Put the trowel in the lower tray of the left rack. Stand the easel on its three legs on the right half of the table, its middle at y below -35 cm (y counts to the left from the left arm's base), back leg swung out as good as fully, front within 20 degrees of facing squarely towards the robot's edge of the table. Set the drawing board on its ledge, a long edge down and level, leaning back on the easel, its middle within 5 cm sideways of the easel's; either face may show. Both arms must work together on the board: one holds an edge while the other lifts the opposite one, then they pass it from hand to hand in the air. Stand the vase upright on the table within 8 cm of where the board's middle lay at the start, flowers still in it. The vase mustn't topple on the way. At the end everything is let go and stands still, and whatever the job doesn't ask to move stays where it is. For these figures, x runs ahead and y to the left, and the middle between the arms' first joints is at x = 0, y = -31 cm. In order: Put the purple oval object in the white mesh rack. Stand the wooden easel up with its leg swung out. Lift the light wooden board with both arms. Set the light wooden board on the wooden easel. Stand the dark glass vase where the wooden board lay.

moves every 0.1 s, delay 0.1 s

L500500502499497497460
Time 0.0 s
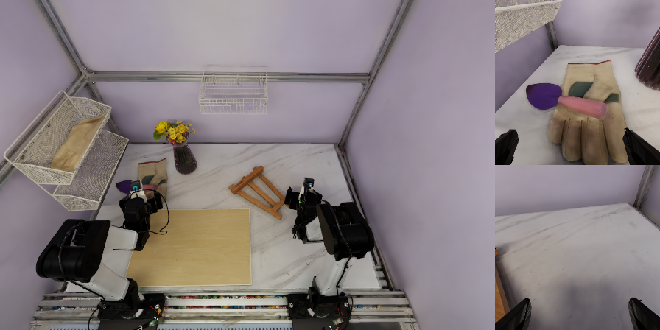C551 R562710389510536593599501489093 L398702379465533588594513533094

L501500504497493495460
L500500507495487491474
L500496510495483488494
L498497508494479486500
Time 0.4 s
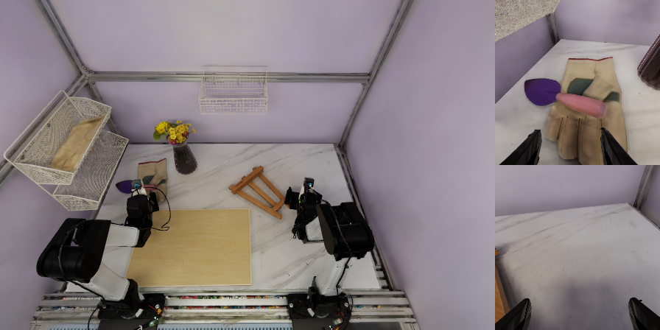C551 R562710389510536593599501489093 L399703381462538584592509537050

L496499505492477485500
L495503501490476484500
L495505499489476484500
L495509497488476485500
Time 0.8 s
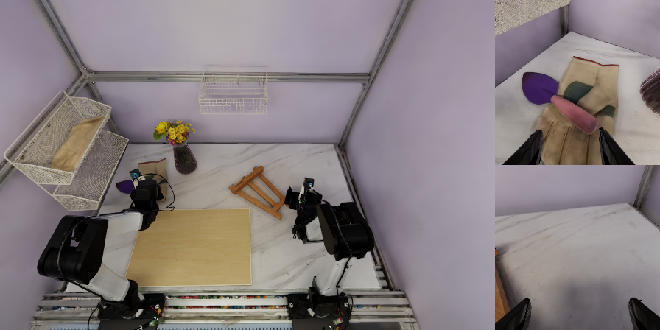C551 R562710389510536593599501489093 L399699386454547575584497553049

L496514496486477485500
L496515494485477486500
L497513494486477486500
L497511493486477486500
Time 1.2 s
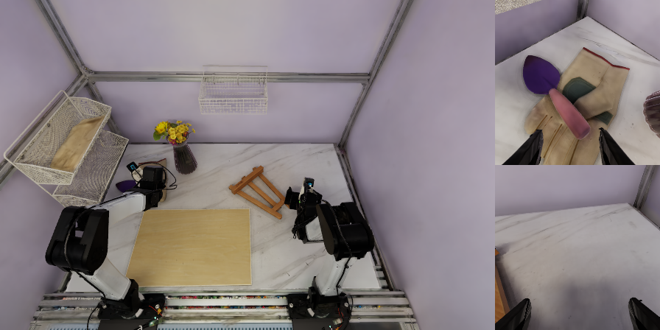C551 R562710389510536593599501489093 L399700390450561561571489570049

L498510492486477486500
L498510491486477486500
L500510491486477485500
L500510490485478485500
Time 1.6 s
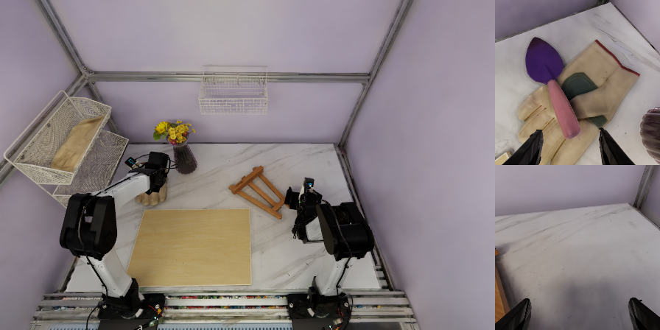C551 R562710389510536593599501489093 L400700394449573545554486583049

L499509489485479486500
L497509485487483490500
L498508484487484490500
L499508486487484489500
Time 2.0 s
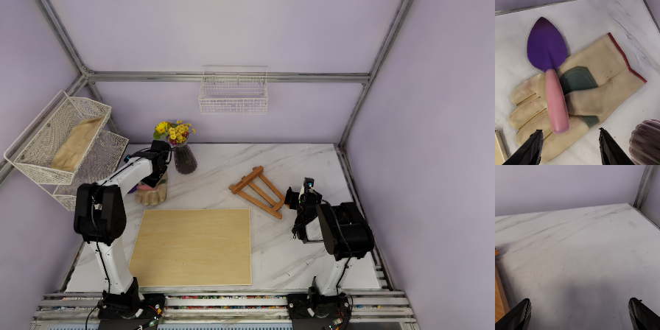C551 R562710389510536593599501489093 L401701397453583531536486592049

L498505489488486491500
L498505489489486491500
L499505486488487492500
L499505486489490494500
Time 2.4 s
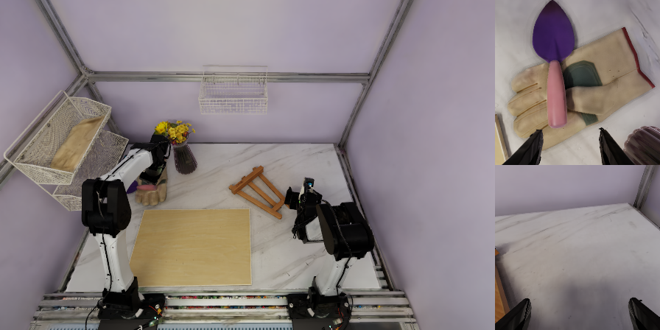C551 R562710389510536593599501489093 L401702398459589521523488597049

L498505485491493497500
L497505482492496499500
L497503485493497500500
L496503487493498500500
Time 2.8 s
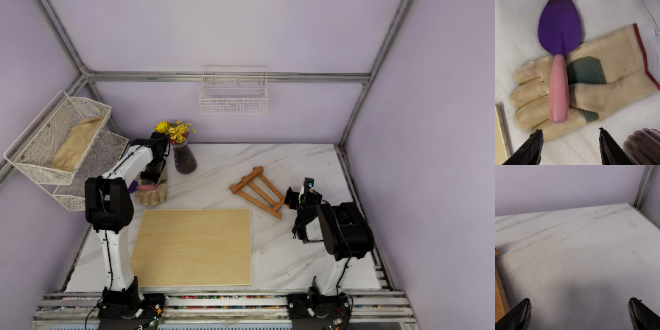C551 R562710389510536593599501489093 L401702398462591516517490598049

L496502487494498501500
L497502490495498501500
L498501494497499501500
L498501497
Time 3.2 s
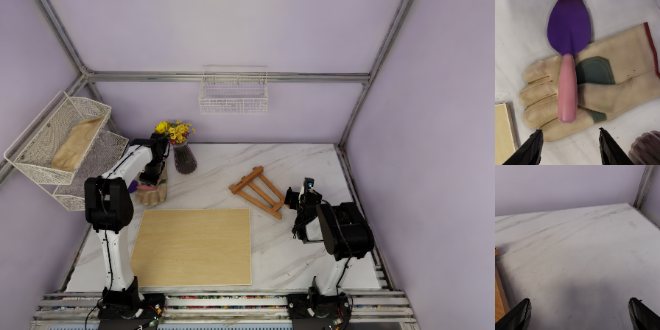C551 R562710389510536593599501489093 L401703395462592512516494599049

hold
hold
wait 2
L496505502498501501500
L493511503497502501500
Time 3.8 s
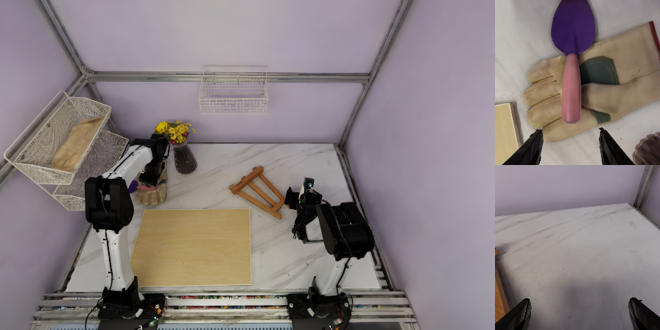C551 R562710389510536593599501489093 L401703395462592510515495599049

L489521503495502501500
L486526502494503501500
L490520503496503501500
L492517505498504501500
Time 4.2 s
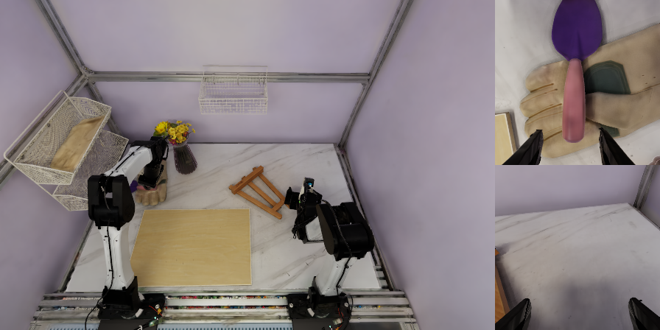C551 R562710389510536593599501489093 L397710395461592505515501599049

L494514505500504501500
L494515505501503501500
L494517502
L495516500
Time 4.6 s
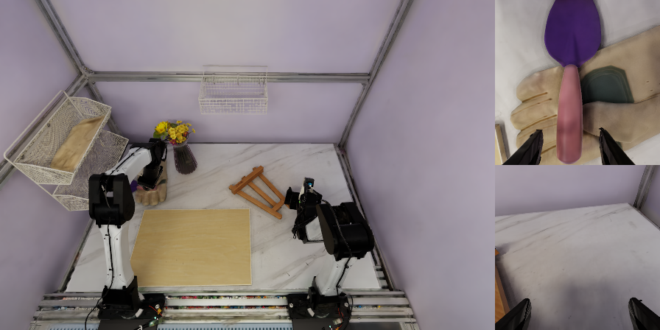C551 R562710389510536593599501489093 L395713396461592506516501599049

L496515500
L497513500
L496514500
L496514499
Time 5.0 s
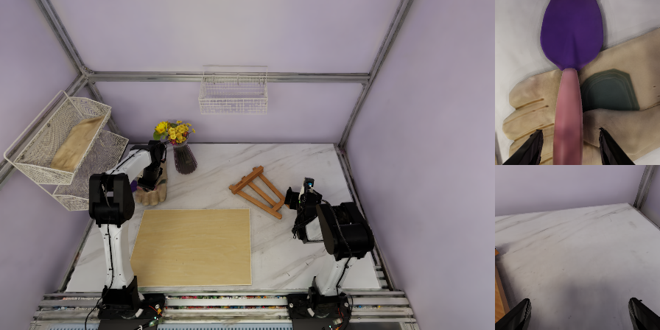C551 R562710389510536593599501489093 L394716397461592506516501599049

L496514499
L497511499
L498508499
L499506498
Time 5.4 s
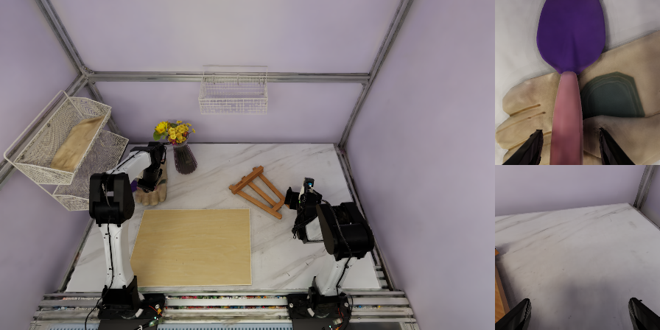C551 R562710389510536593599501489093 L393718397461592506516501599049

L499506498
L499506497
L499506497
L499505497
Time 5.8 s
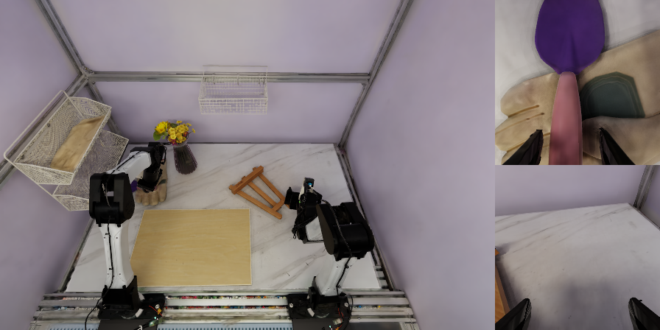C551 R562710389510536593599501489093 L393719397461592506517501599049

L499502499
hold
hold
hold
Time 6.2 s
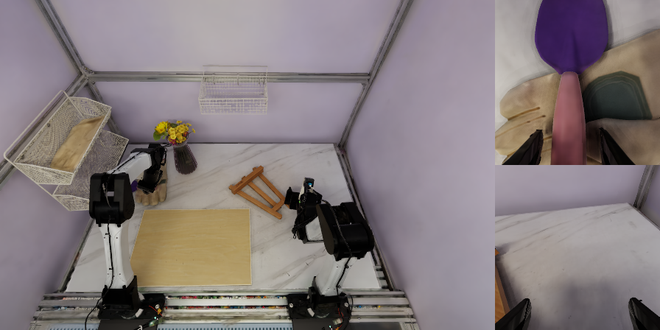C551 R562710389510536593599501489093 L393720396461592506518502598049

hold
hold
L500500500499500500464
L500500500499500500464
L501500500499500500482
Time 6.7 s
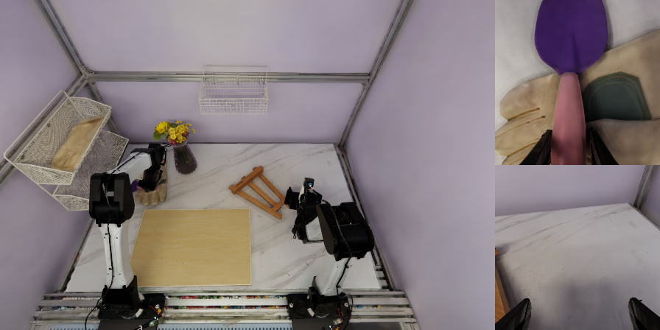C551 R562710389510536593599501489093 L393720397460592506518502598029

L501500500499500500486
L501500500499500500486
L501499500500500500486
hold
